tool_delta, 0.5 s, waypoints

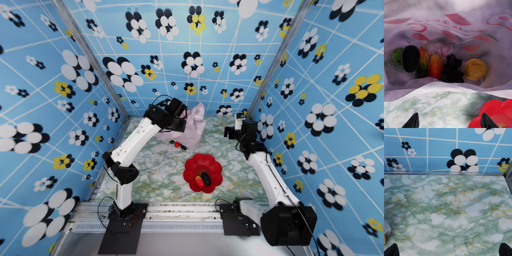R 251 545 444, -1 50 86, 100 0 1, 92. L -81 517 435, 14 84 52, 98 -3 -21, 59. Camera 799, 0 77 64, 100 0 0

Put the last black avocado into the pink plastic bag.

R500500500 L359594503498446454495
